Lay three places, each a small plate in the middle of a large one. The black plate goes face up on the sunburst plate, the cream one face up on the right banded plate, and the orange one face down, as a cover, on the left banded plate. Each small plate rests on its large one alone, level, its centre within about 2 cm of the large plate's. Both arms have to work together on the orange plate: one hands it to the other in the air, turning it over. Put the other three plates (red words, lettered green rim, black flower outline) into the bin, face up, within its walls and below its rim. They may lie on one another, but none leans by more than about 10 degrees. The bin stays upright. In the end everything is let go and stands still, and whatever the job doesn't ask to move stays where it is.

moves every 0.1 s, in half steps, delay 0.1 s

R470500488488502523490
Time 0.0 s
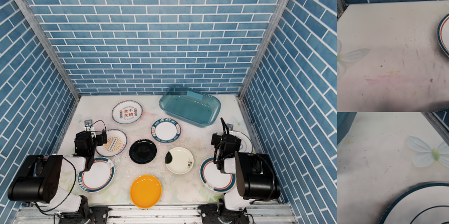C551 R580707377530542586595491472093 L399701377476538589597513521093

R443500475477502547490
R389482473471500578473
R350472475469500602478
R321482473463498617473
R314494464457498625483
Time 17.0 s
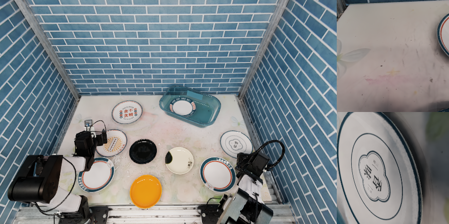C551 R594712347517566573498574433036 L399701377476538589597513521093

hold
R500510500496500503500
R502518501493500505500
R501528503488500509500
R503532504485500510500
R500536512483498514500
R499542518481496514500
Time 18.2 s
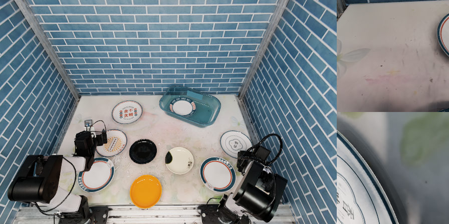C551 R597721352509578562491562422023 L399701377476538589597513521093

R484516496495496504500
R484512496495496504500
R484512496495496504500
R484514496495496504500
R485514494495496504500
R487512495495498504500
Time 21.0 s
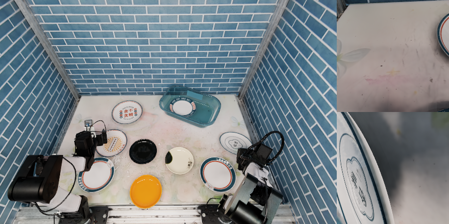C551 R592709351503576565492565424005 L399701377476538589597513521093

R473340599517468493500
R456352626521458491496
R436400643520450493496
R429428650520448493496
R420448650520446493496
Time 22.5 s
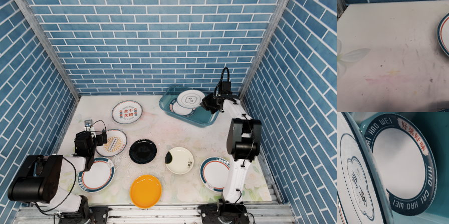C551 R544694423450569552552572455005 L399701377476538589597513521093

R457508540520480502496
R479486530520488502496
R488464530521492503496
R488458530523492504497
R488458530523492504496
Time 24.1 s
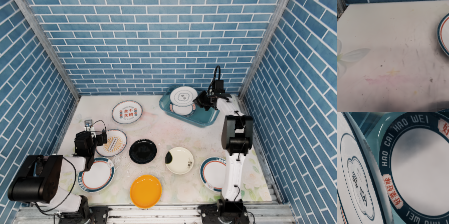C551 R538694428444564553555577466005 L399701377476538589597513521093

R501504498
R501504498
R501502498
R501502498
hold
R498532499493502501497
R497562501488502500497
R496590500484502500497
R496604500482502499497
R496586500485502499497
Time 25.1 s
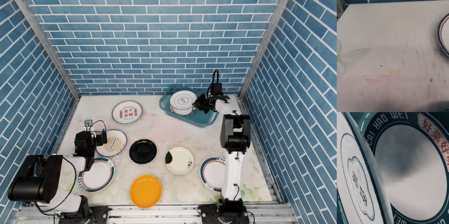C551 R538706427444568547555573460005 L399701377476538589597513521093

R499564502489502499497
R500530504
R502512505
R503508504500502500533
R503508504498502499533
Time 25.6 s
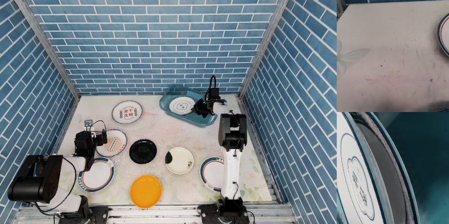C551 R537713428443569545555572458014 L399701377476538589597513521093

R502510501498502499522
R503510499
R501510498
R501510498
R503510499
R503510499
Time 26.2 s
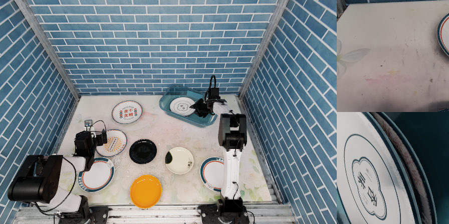C551 R537713428443569545555572458036 L399701377476538589597513521093

R503508499
R501504498
R501504498
R502504496
R502504496
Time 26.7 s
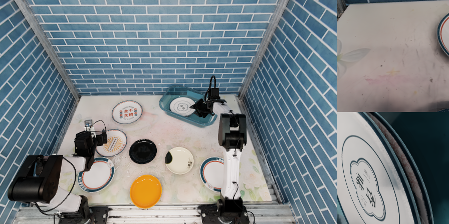C551 R537714428444569545555572457036 L399701377476538589597513521093

R500504496
R500504496
R500502496
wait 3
R509482484494500499500
R519466469491500500500
R520418472491502500500
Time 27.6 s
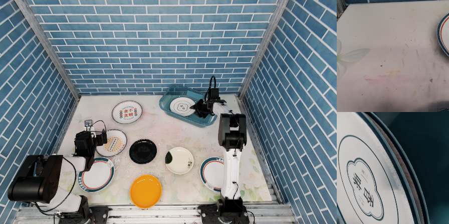C551 R537715427444570544555571456036 L399701377476538589597513521093

R520372477493504501500
R482338488506508501500
R444326494515514501500
R399368476515516501500
R356420460510514503500
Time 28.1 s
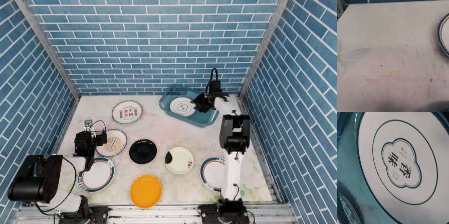C551 R531693424446569548553572455036 L399701377476538589597513521093

R343468450504516505500
R352486458503520504500
R365480467506524506500
R370466475512526507500
R369462474514526508500
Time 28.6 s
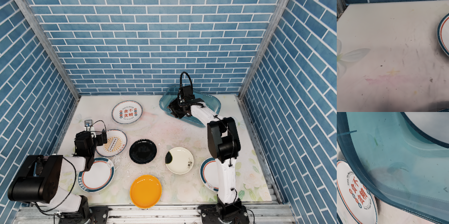C551 R496697410447572546552570451036 L399701377476538589597513521093

R366464474514526508500
R364472473514524508500
R363488475512522507500
R378516494509520505500
R392540509507516504500
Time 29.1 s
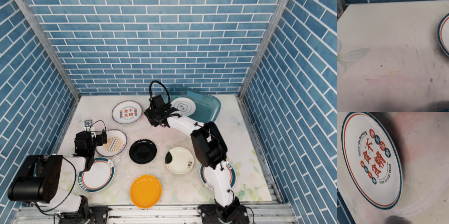C551 R464697398447568551548573451036 L399701377476538589597513521093

R435544531504514502500
R465536543504512500500
R491506545508510502500
R500486537508508502500
R504478530508508502500
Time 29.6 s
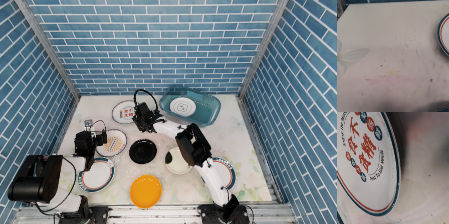C551 R453708399449570551548572449036 L399701377476538589597513521093

R504476530507506504500
R506482526507506504500
R507484524506506501500
R506488522506506501500
R505490516504504502500
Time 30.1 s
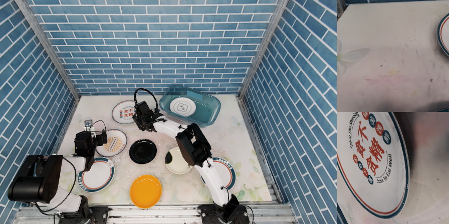C551 R454705402450568554546574450036 L399701377476538589597513521093

R502498508
hold
hold
hold
hold
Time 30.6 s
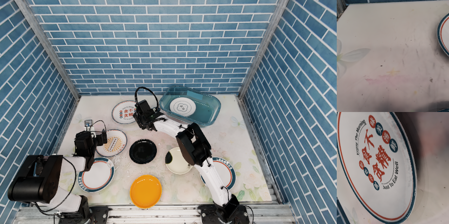C551 R454705403450567555545574450036 L399701377476538589597513521093

hold
R496508503
R493518505
R490530510499500497500
R489540512
R488542514497500496500
R491542513
R489540512
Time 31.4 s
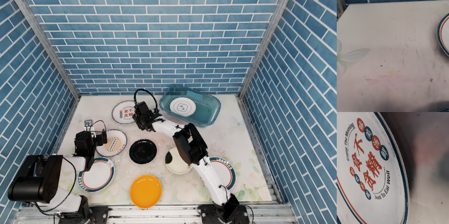C551 R452712406451568554546573450036 L399701377476538589597513521093

R492542511497500496500
R489536512
R489530512
R491520509500500500500
R493516508
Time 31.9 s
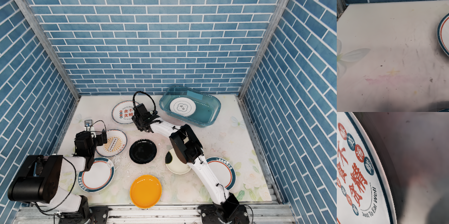C551 R449719408451569554546573449036 L399701377476538589597513521093

R490514510
R488512514502500501500
R492514510500500500486
R497518501498500499486
R500514500498500499492
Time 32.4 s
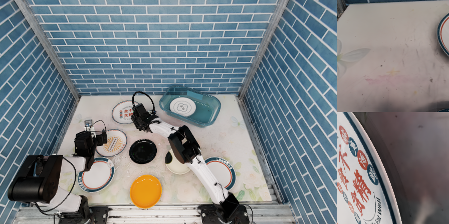C551 R447721411450567555545574450023 L399701377476538589597513521093

R501508498
hold
hold
hold
R500500500500500500484
R500500500500500500484
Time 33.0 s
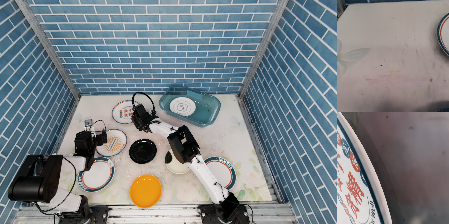C551 R447722411450567555545574450018 L399701377476538589597513521093

R509474487500500500493
R522452473500498500500
R545408459499496497494
R565364449498494495494
R577332467500492496495
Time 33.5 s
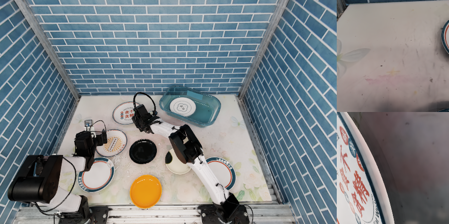C551 R452717406451569553546572449005 L399701377476538589597513521093

R580306491504488500500
R597304519513486505500
R617318528517482507496
R638356532519480506496
R650394525517478502496
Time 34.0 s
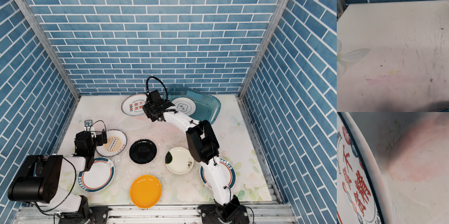C551 R474692411451569553548572450005 L399701377476538589597513521093

R654434518513476501496
R648452513512474500496
R641456509513472501496
R637448509515470501496
R635444512519470503496
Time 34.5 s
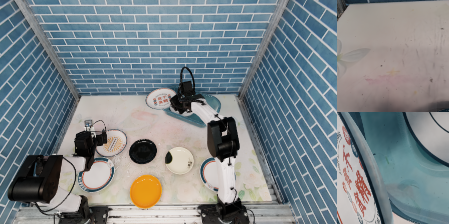C551 R511693419452572550553569451005 L399701377476538589597513521093

R635446515521470503496
R620460518521474503496
R601476524521476503496
R555498516516478504496
R518522505509482505496
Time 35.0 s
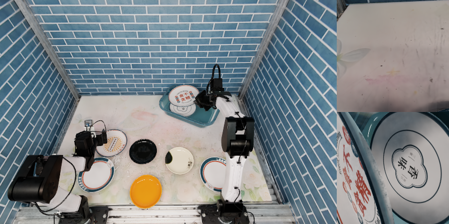C551 R543693426453570553556571457005 L399701377476538589597513521093

R482514495505482507496
R470494493509482509496
R471480495511484508496
R472478496511486508496
R474478497510486508496
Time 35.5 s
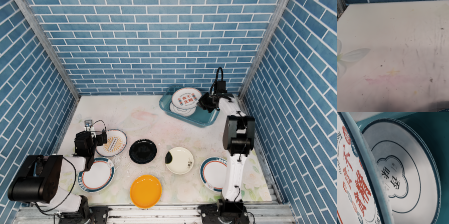C551 R544697425452571551557570457005 L399701377476538589597513521093

R475476495509488509496
R477476496508488507496
R481480497506492506496
R488482498505494503496
R492484498
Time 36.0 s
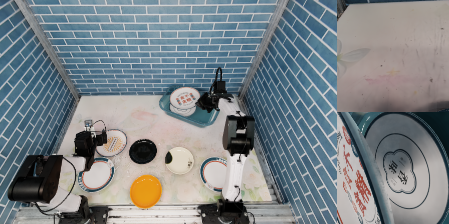C551 R541696425447568550557573462005 L399701377476538589597513521093

R498486499
R503488499
R503488499
R503488499
R503488499
R502488501
R502494501
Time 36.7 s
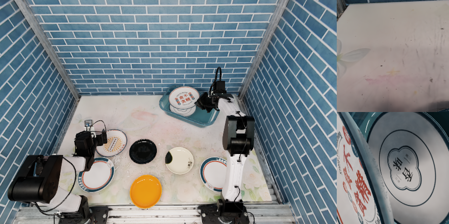C551 R541695425446567551557574464005 L399701377476538589597513521093

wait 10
R500528500493502501496
R498554499488502500496
R496580498484502500496
R495604497478502499496
R496614495475502500496
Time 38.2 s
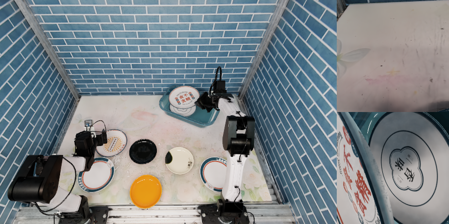C551 R540697425446568550557573463005 L399701377476538589597513521093

R497610494475502500496
R498580495481502501496
R499554497488502500496
R499540497492500502532
R499538497493500501532
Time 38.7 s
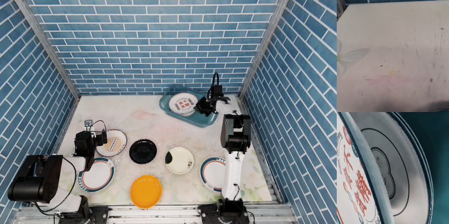C551 R540707425446571546557570458014 L399701377476538589597513521093

R498538495490500501522
R498540492488500500500
R498542492488500500500
R498540492488500500500
R499534493490500501500
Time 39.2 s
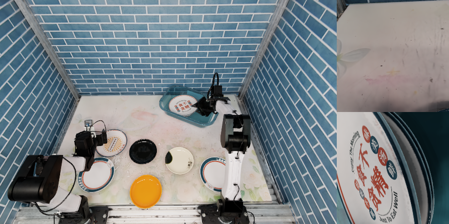C551 R540709425446571545557570457036 L399701377476538589597513521093

R498518495493500501500
R497502496
hold
R500502496
R499502497
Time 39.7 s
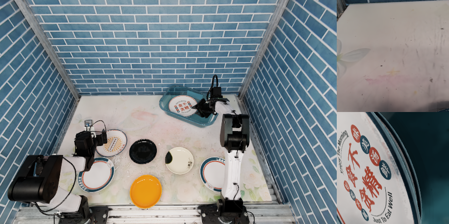C551 R540711425446572543557569455036 L399701377476538589597513521093

hold
hold
hold
hold
R509486487497500501500 L528512474486500476488
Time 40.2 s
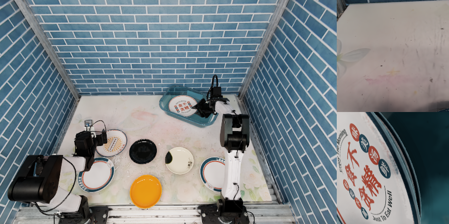C551 R540711424446573543557569455036 L399701377476538589597513521093

R518468471494500499500 L553524449471502452488
R518432471 L593518418460504423472
R520390477 L624516399453506403478
R516366495509500500500 L644520387446508391473
R517360507516500500500 L649526383440508385484
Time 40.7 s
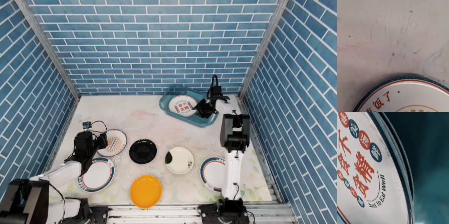C551 R540705422446575538557566451036 L415697365498554584595476518053

R516402500514500499500 L647530382440510385484
R516444491505500498500 L647524386443510384492
R515472485 L632532401447508400494
R516474488 L617548411448510417500
R515470493505500498500 L580562446451508452500
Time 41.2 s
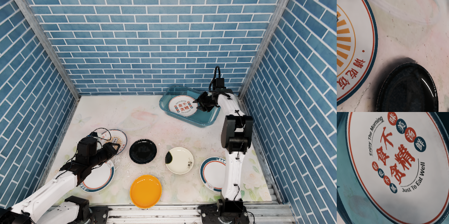C551 R540696423445573540556568453036 L438700349539562568568431524037

R515470497508500498500 L553556479459506480500
R514470499508500498500 L530532500475504491500
R508472498507500499500 L519502506492504493500
R504486497 L514482508502502492500
L512482507503502495500
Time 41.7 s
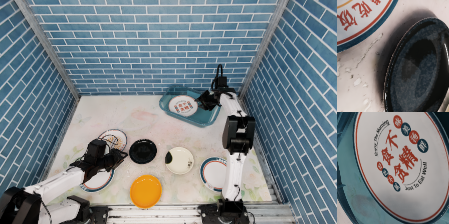C551 R542691422446572544557569456036 L445711344548570552560430539036

R497512496 L511484504501502494500
R497514496 L511484504502504496500
R499512497 L508488502
R499506502 L504494500
R499504502
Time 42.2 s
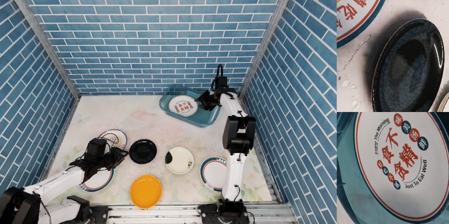C551 R542692422446572543557569455036 L446708345550569553559429537036

R499504502
hold
R499504502
hold
hold
hold
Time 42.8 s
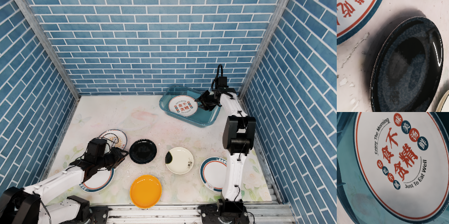C551 R542692422446572543557569455036 L446709345550569552559429537036

hold
hold
hold
L505510503495500502500
L510524503489502503500
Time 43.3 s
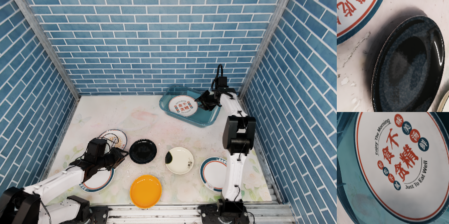C551 R542692422446572543557569455036 L446709345550569552560429537036

L514542503481504506500
L515558501476504507500
L518558505476504507500
L520552509478504506500
L519542511483504507500
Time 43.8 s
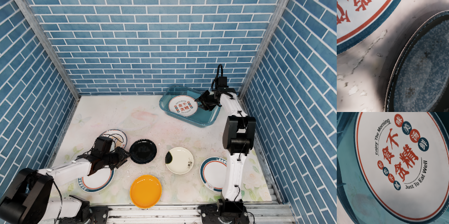C551 R542692422446572543557569455036 L449717347548578540564437545036

L518538510485504506500
L513532505489502503485
L507530499489502503485
L503522495492500502492
L502516496
